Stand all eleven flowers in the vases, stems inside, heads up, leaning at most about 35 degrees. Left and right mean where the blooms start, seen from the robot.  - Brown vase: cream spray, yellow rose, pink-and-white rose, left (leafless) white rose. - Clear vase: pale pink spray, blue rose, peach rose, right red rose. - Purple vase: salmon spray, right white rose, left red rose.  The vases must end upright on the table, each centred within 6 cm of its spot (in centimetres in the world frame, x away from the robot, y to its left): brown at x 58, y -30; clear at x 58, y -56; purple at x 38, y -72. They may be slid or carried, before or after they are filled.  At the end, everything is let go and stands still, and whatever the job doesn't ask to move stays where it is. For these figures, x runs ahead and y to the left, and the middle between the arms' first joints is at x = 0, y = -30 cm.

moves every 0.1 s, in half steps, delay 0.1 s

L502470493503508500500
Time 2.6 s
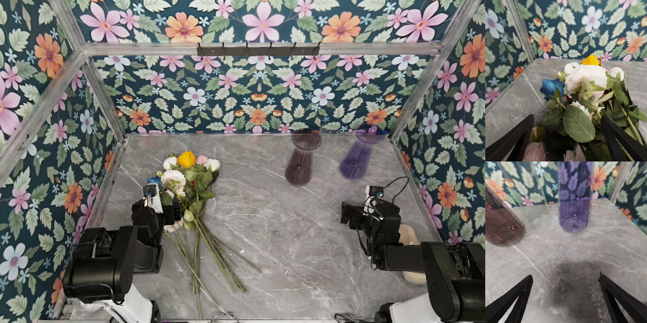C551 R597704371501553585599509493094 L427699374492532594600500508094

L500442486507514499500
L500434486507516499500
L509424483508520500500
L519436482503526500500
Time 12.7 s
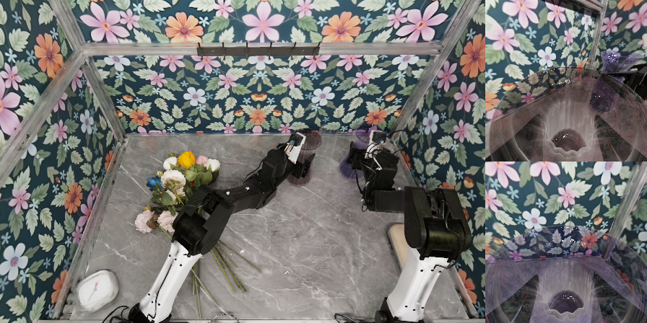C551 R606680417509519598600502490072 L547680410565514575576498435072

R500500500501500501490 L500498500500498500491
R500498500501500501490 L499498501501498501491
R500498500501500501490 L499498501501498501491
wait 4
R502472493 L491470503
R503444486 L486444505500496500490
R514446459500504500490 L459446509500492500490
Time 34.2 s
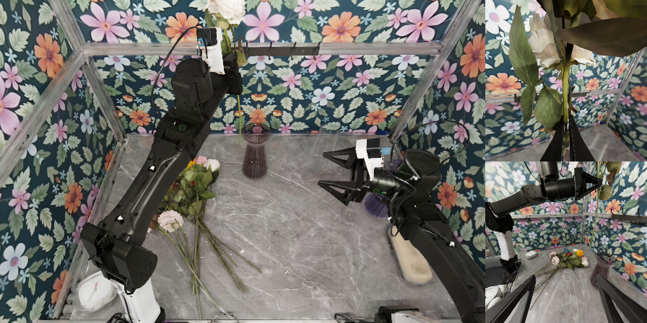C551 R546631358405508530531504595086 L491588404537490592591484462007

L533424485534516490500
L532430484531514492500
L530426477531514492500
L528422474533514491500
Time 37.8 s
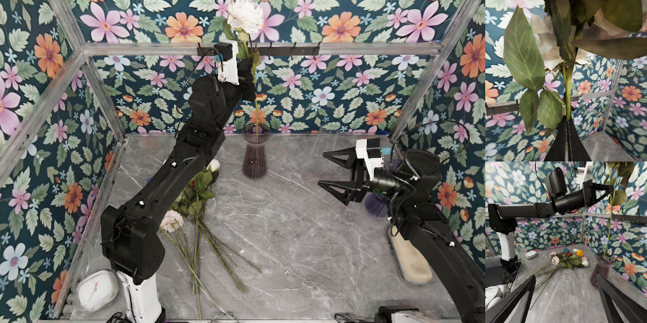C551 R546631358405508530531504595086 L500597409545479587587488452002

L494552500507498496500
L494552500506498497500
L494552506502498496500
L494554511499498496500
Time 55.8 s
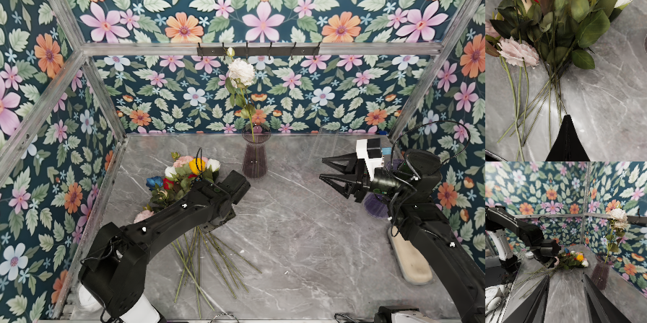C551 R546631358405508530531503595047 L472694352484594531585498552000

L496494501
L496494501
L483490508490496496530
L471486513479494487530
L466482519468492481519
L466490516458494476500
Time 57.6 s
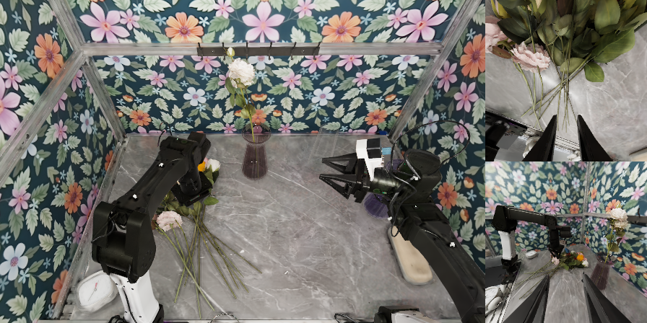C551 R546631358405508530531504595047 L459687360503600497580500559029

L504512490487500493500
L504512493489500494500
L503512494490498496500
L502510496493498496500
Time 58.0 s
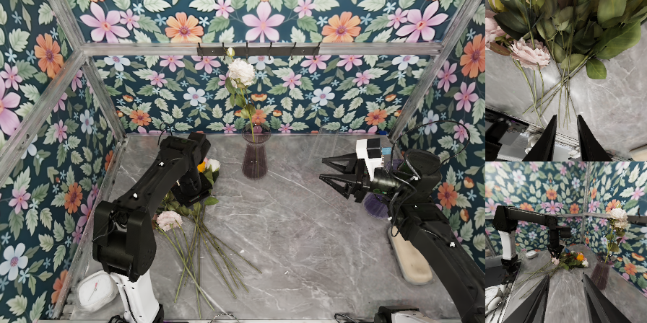C551 R546631358405508530531504595047 L460687359504600494581500559029

L501506499496498496500
hold
hold
hold
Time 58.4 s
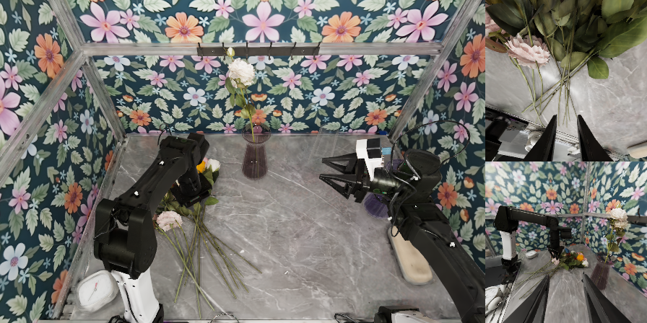C551 R546631358405508530531504595047 L460688359506599492580500560029

hold
hold
L503526500500502500494
L506550497500502500494
L510576496500502500489
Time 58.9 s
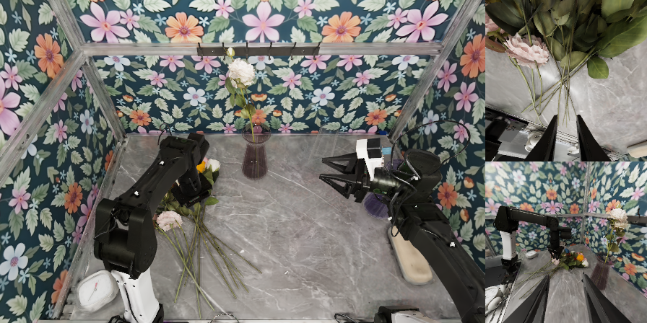C551 R546631358405508530531503595047 L460689359507599492580500560026

L514586495500502500490
L514562503504502499493
L515556507506502497500
L515550507506502497500
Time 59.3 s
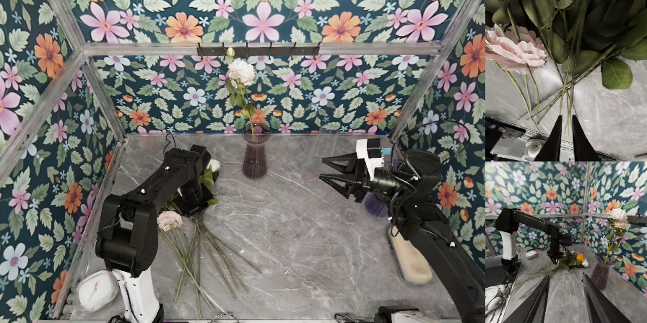C551 R546631358405508530531503595047 L460700358506599489580502559014

L511548503
L511546500
L510540499
L510536496
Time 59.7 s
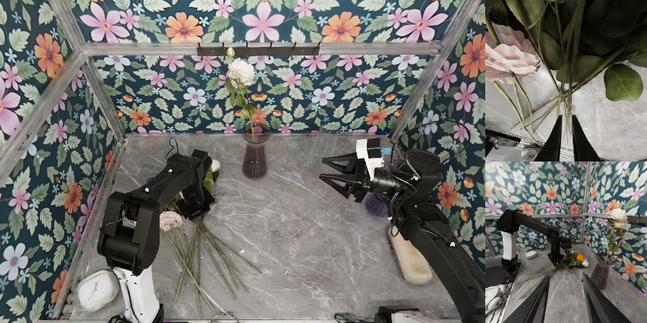C551 R546631358405508530531503595047 L460706358507599490581500559014

L510528496
L510526496
L509526495
L507530493
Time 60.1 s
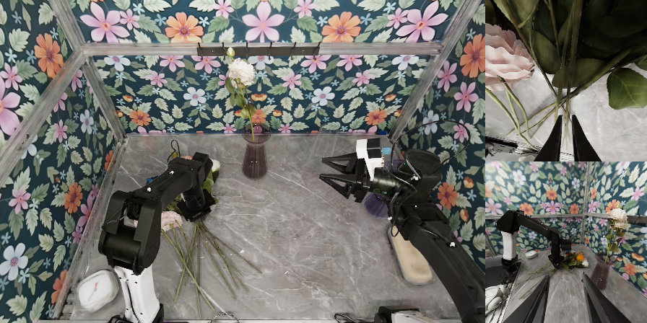C551 R546631358405508530531503595047 L461709359507599492581499559014

L507532490
L507528493
L507522493
L507516493
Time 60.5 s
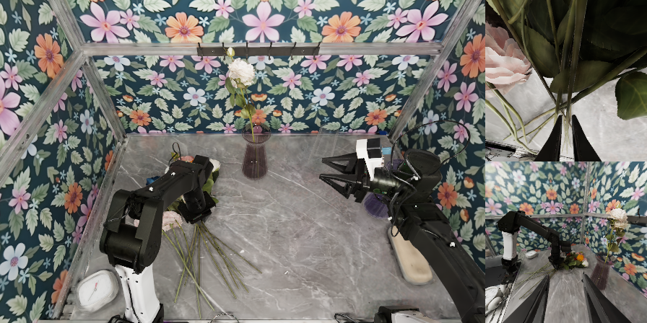C551 R546631358405508530531503595047 L461711359507599491581500559014

L506514492
L507512490
L507512490
L506510492
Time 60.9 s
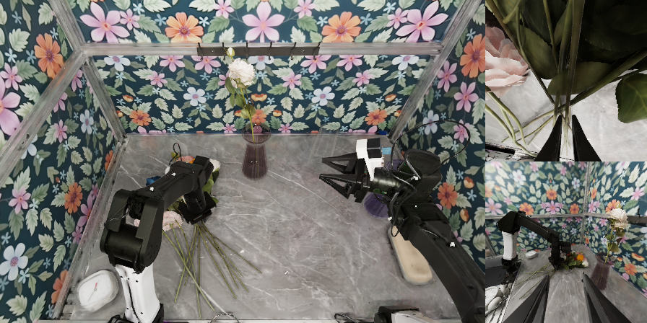C551 R546631358405508530531503595047 L461712358507599491581499558014

L502506496
hold
hold
hold
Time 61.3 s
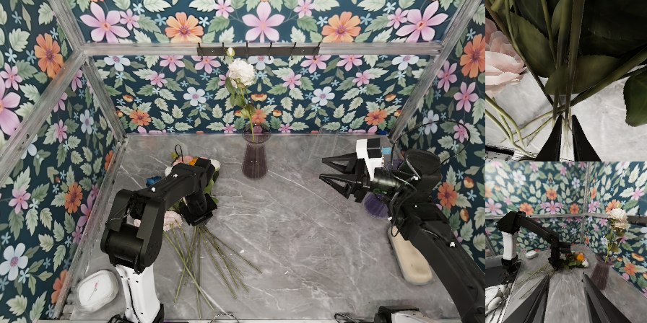C551 R546631358405508530531503595047 L462713358507599491581500558014

hold
hold
L499500499500500500495
L500500500500500500495
L500498500500500500493
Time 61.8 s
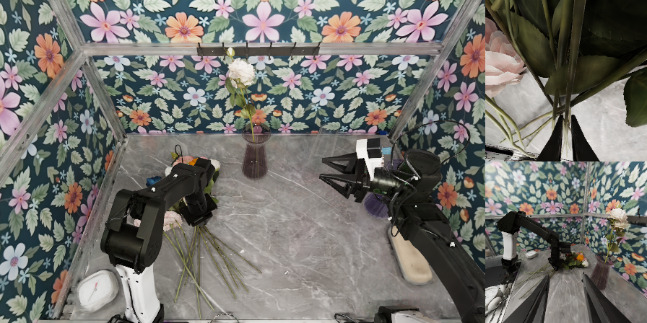C551 R546631358405508530531503595047 L462713358507599491581500559011

L500498500500500500495
L500498500500500500495
hold
hold
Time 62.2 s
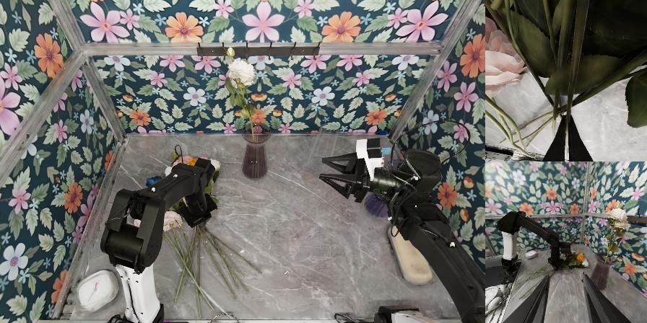C551 R546631358405508530531503595047 L462713358507599491581500559004

hold
L500498500500500500504
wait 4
L497466506513500507500
L493434510524500516500
L490396515535500525500
L484370521545500529500
L480356525546498531500
L477352525543496531500
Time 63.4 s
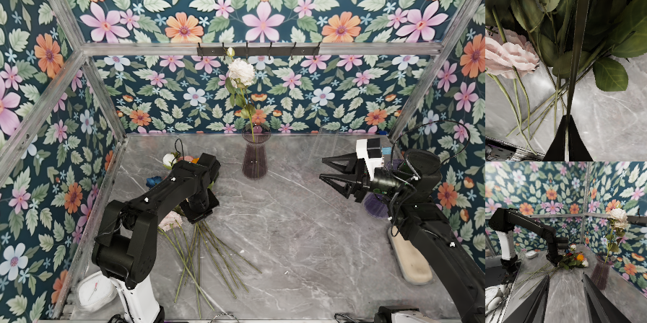C551 R546631358405508530531503595047 L463698358497600508582498557004

L477346519536496529500
L477342514530496526500
L480340511535502522500
L481340507539508521500
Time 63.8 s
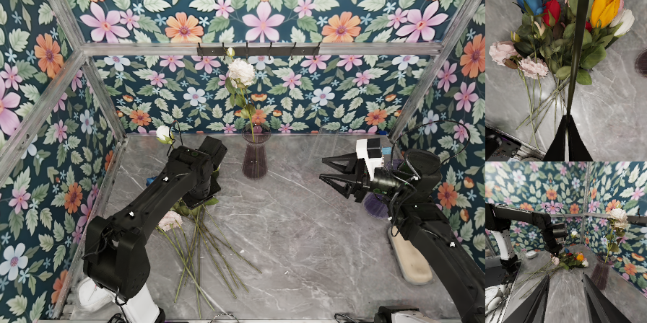C551 R546631358405508530531503595047 L463676362488596524582497556004

L487356507542518518500
L493368513546524517500
L497382520549530517500
L502386528551532515500
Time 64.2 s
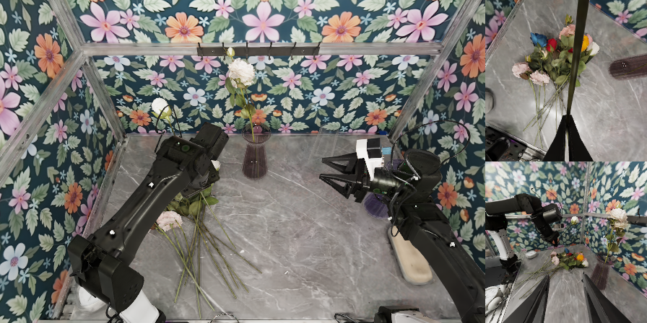C551 R546631358405508530531503595047 L463658361486590541588492547004

L509380538556534513500
L513376543559536510500
L517370547562536510500
L520366547563536509500
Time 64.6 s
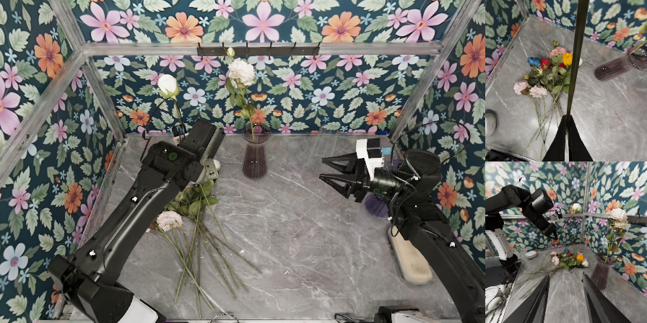C551 R546631358405508530531503595047 L464647363491581557594488532004

L524366549563536509500
L530366552563536509500
L537362553562536507500
L541358555564536506500
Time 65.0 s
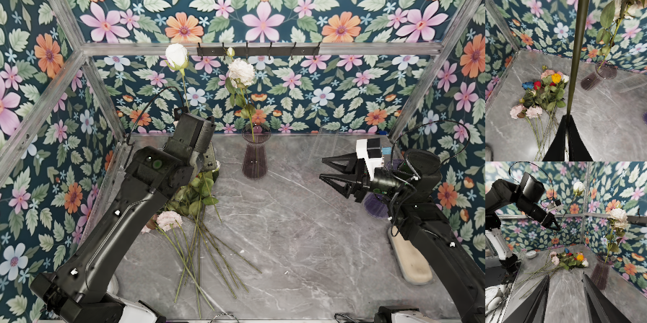C551 R546631358405508530531503595047 L468632368501565576599487510004

L549348558564538503500
L537366545555528500500
L543354548557530499500
L548354556558530500500
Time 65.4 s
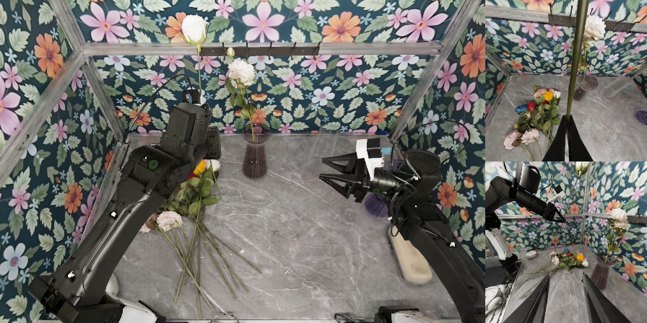C551 R546631358405508530531503595047 L474620373512551585599490491004

L558338567562534499500
L544364552552526497500
L544368549552526497500
L544368549554526499500
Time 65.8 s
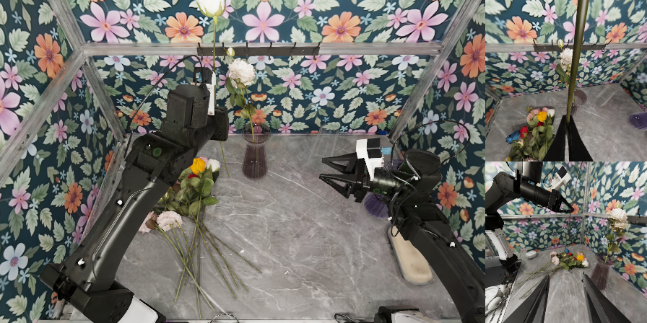C551 R546631358405508530531503595047 L481610381523539589597494477004

L552372564555526497500
L555386569555526497500
L556414571551522496500
L555430569548520496500
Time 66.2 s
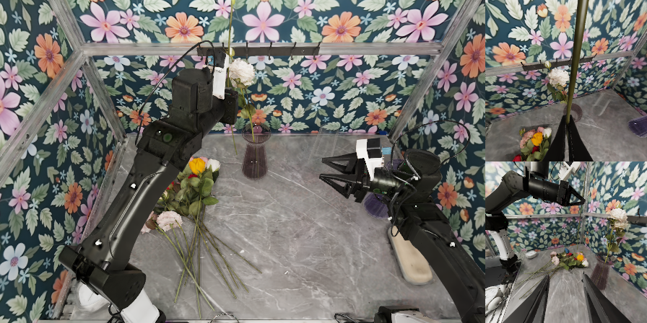C551 R546631358405508530531503595047 L490604392535527590593499464004

L536426546543512493500
L527426540541510491500
L520420533541506491500
L519418534540506490500
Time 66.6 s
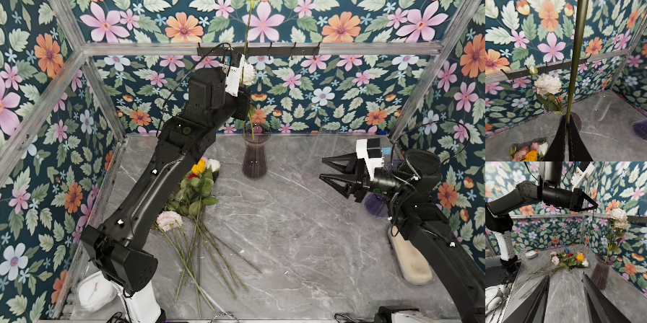C551 R546631358405508530531503595047 L496607399539524589591502459004

L513424529537504490500
L511430526536504491500
L508428520533504491500
L508430520533502491500
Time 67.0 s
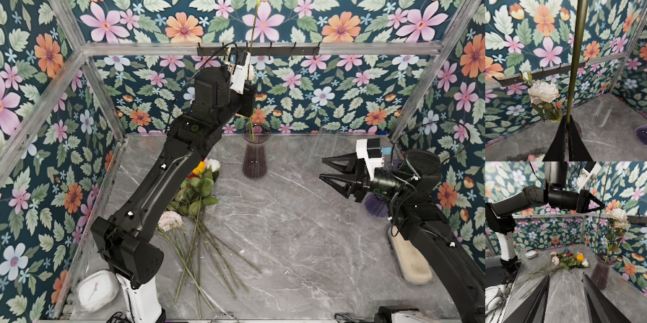C551 R546631358405508530531503595047 L499608404542520589590503457004

L505434520531502492500
L504434518531502492500
L504430516531502492500
L502428514531502492500
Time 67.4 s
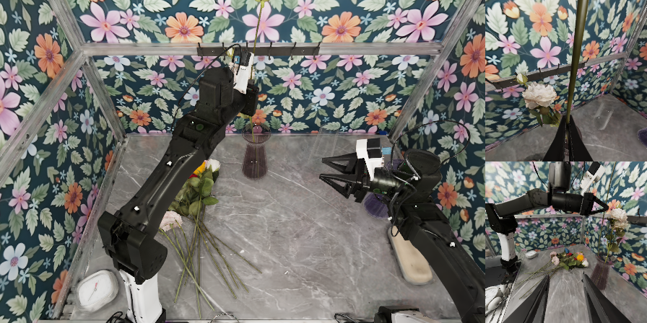C551 R546631358405508530531503595047 L502610407543519588590504456004

L502426514531502492500
L498424510530502491500
L497422506530500491500
L493422501530500491500
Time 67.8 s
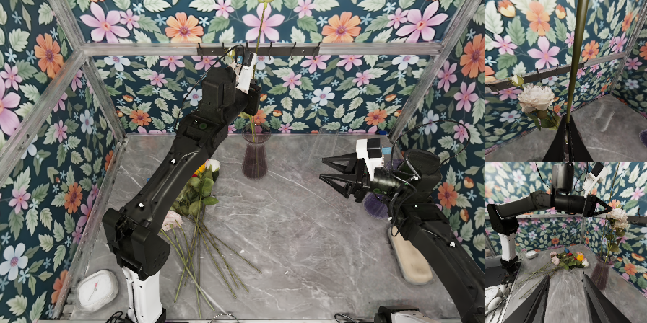C551 R546631358405508530531503595047 L503611408543518588589504455004

L493420501530500491500
L491422503528500492500
L493424501527500491500
L493430501526500492500
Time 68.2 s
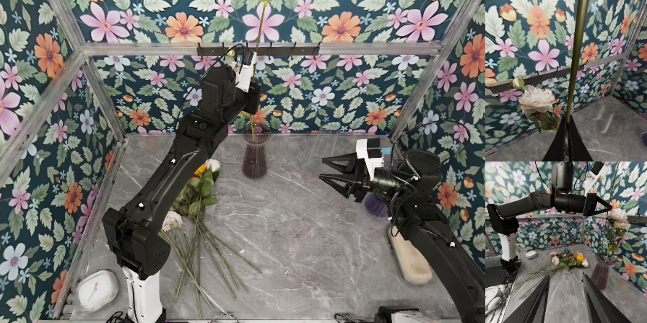C551 R546631358405508530531503595047 L503608408544516589589505455004

L494448500520500492500
L497466500514500495500
L500476500510500496500
L500486500
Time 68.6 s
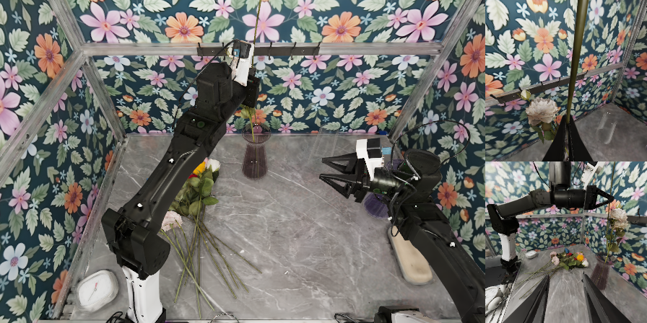C551 R546631358405508530531503595047 L502602409544507590589506456004

L499494499
hold
hold
L500504500
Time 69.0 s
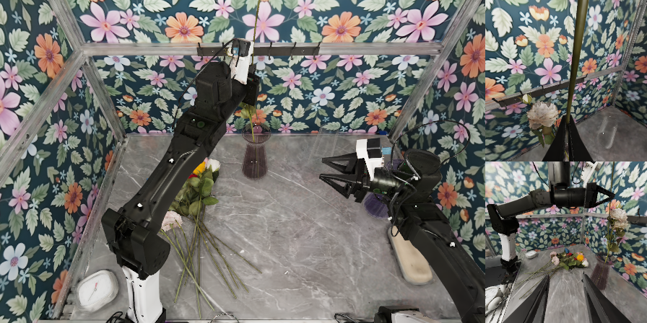C551 R546631358405508530531503595047 L502600409544504590589507456004

L500506500
L500506500
L500506500
L500504500
L500506500
L500506500
L500504500
L500504500
L500504500
L500504500
L496528496
L492550491
L490568493497500500500
L490548490503500497500
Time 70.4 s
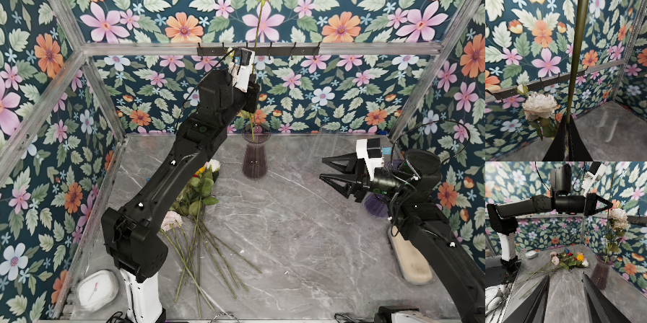C551 R546631358405508530531503595047 L502611409544510589589507456004

L496524496507500496500
L503516500507502499500
L508518506506502500500
L512536510503502503500
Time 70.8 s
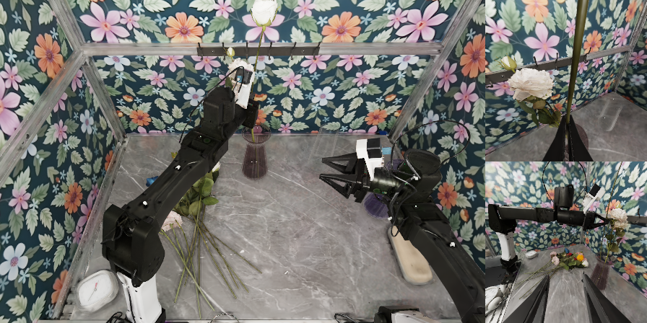C551 R546631358405508530531503595047 L502623410543515589589507455004

L517558517496502507500
L523576525491502511500
L529586530487502512500
L530592532484502515500
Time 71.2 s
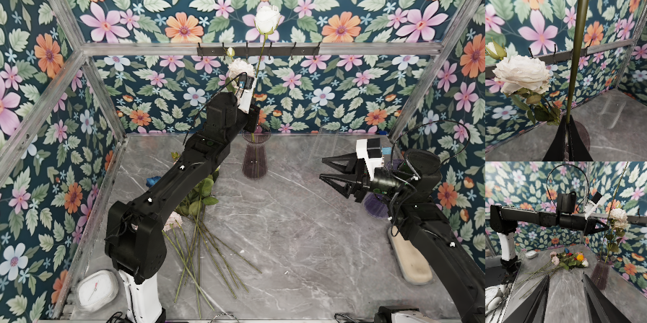C551 R546631358405508530531503595047 L504632413543520588589508455004

L529586530483502517500
L528574526483502517500
L526562525483502517500
L528560523483502517500
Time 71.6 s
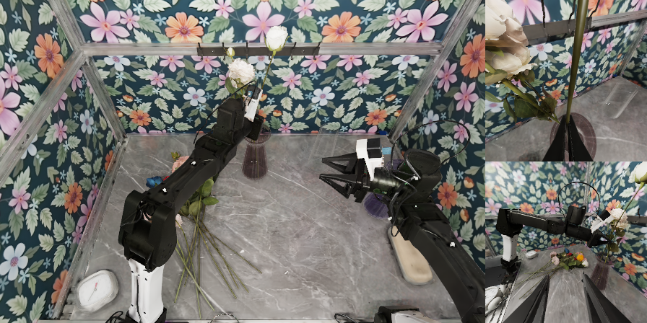C551 R546631358405508530531503595047 L506645417541532585588510454004

L524544513488502514500
L524548511488502514500
L524548508487502512500
L525542512490502512500
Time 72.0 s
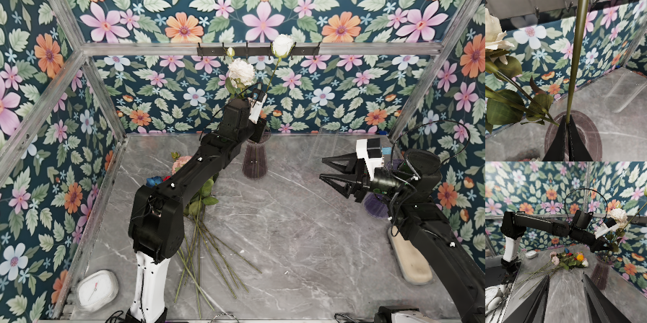C551 R546631358405508530531503595047 L508653421540541582587512452004

L520532509491502511500
L517530506493500510500
L517524503494500508500
L518522505494500508500
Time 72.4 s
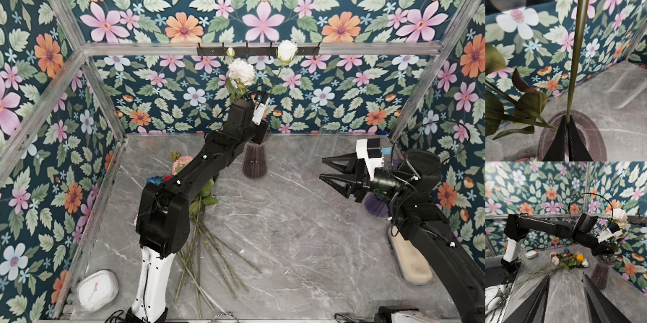C551 R546631358405508530531503595047 L510658422539546580586512451004

L518522505494500508500
L517522506494500508500
L515524505494500508500
L515524505494500508500
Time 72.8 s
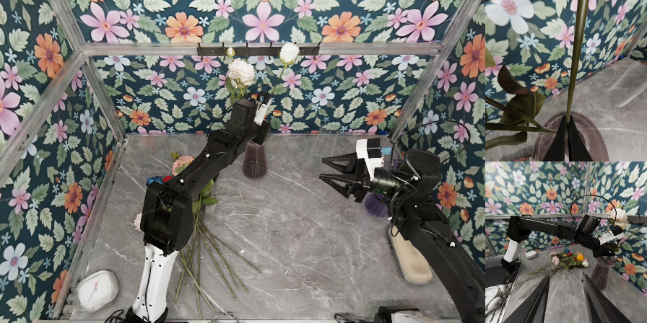C551 R546631358405508530531503595047 L511660423538549579586513451004

L516520502496500507500
L514514500
L513508499
L513504499
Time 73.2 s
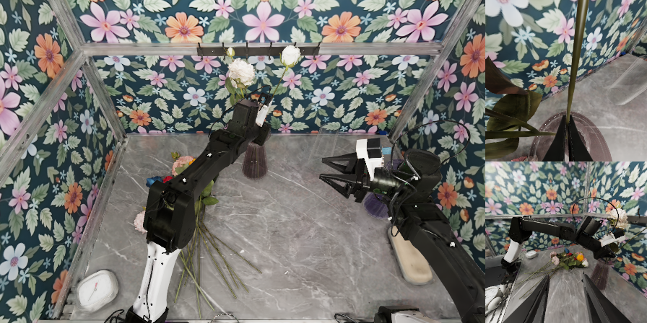C551 R546631358405508530531503595047 L511662424537551578586513451004

L513502499
L513502499
L510504499
L506504500
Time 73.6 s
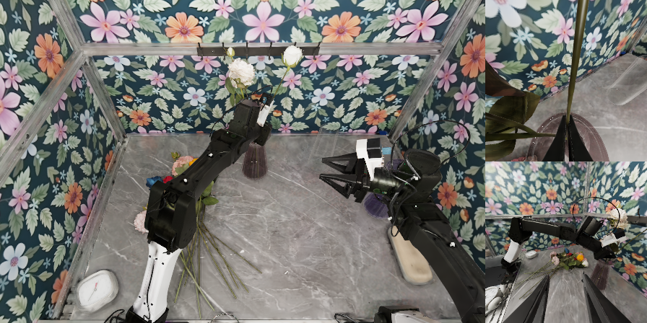C551 R546631358405508530531503595047 L512662424537551578586514450004

hold
hold
hold
hold
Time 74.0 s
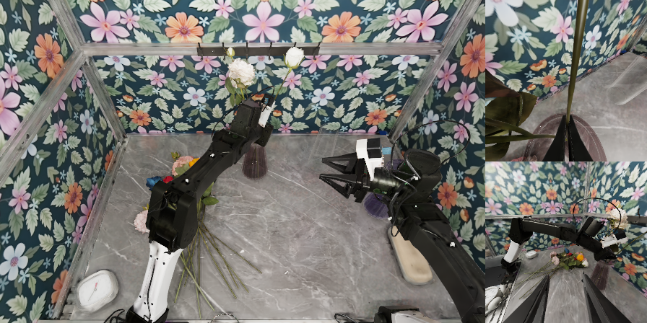C551 R546631358405508530531503595047 L513663424536552578586515450004

hold
L500498500501500499526
L500498500501500499526
L500498500501500499517
hold
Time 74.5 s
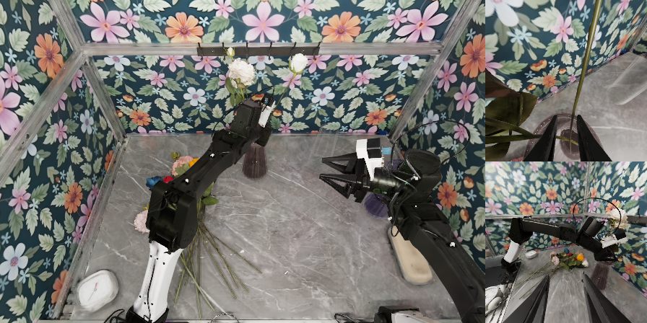C551 R546631358405508530531503595047 L513663424536552578586515450028

hold
hold
hold
hold
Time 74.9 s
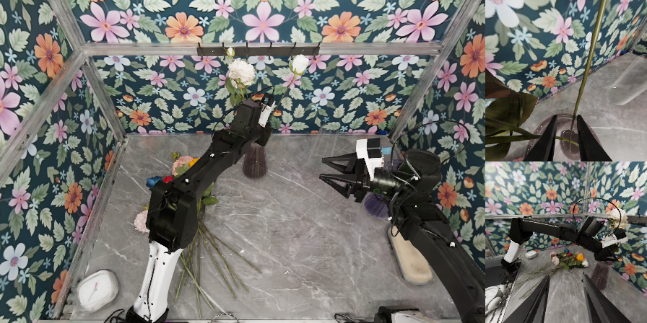C551 R546631358405508530531503595047 L513663424536551578586515450028

hold
L499504499
L487500474
L476494451
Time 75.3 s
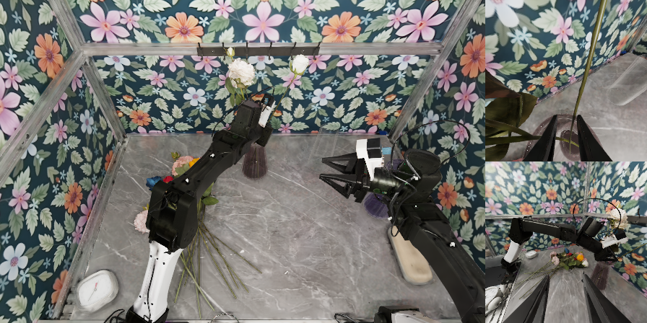C551 R546631358405508530531503595047 L513663424536551578586515451029

L465488428
L462480420
L462482423497498500500
L461484424496496498500
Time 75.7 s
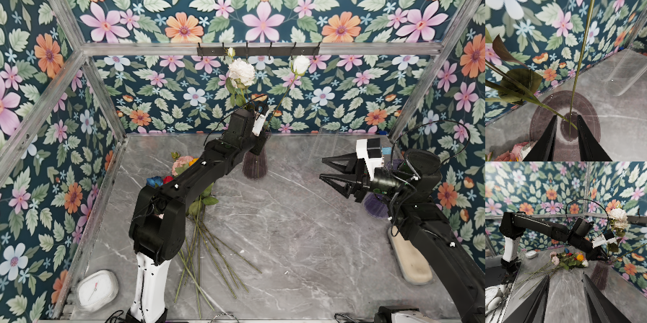C551 R546631358405508530531503595047 L507664414536552578586515451029

L457492428487490498500
L449500432480484497500
L444512438472474496500
L436524442465468495500
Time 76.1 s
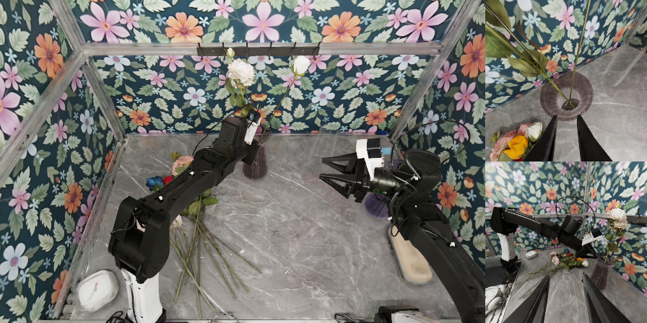C551 R546631358405508530531503595047 L500663403532556576588511454029

L431532444459464495500
L428538444456462495500
L424542443453460497500
L418540443453458497500
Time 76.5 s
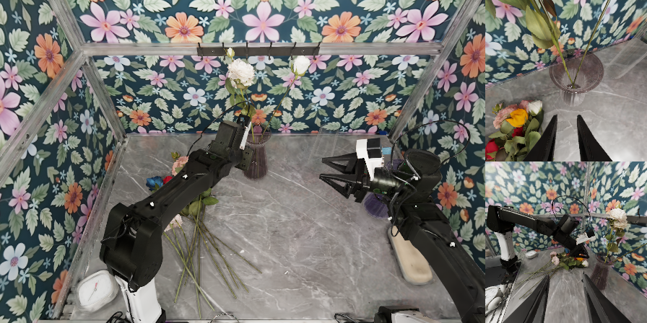C551 R546631358405508530531503595047 L494667397525567570593503465029

L414534444453458497500
L415526446455458496500
L419516444458458496500
L422512444459458495500
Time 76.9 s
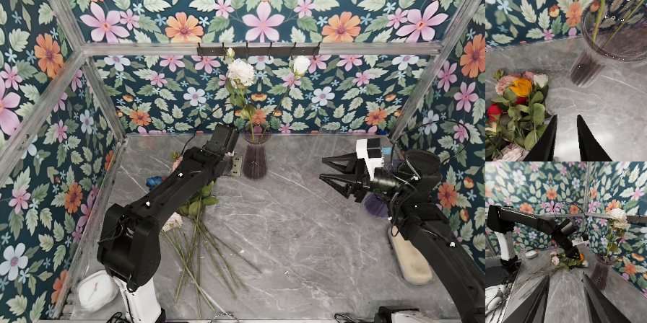C551 R546631358405508530531503595047 L482676390512582556599496484029

L422516441458458496500
L422520439456458495500
L425522436455458496500
L430528435453460495500
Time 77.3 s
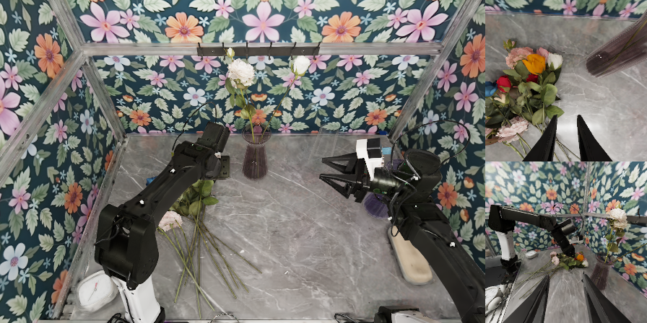C551 R546631358405508530531503595047 L473678385505589544600493502029

L431532433451460495500
L432538432448462494500
L452532444458472496500
L458532444459474498500
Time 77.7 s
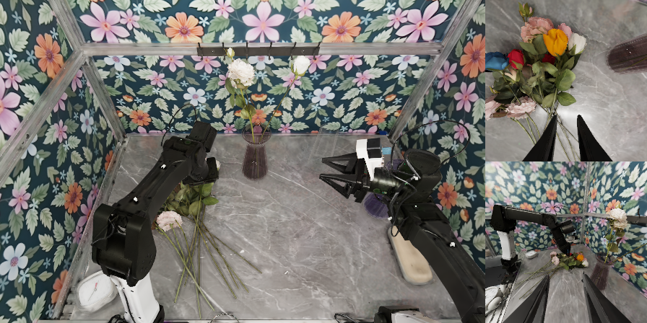C551 R546631358405508530531503595047 L462682379501596527597492523029

L462528445462476498500
L459526448462476498500
L467520457468480498500
L473518457469482499500
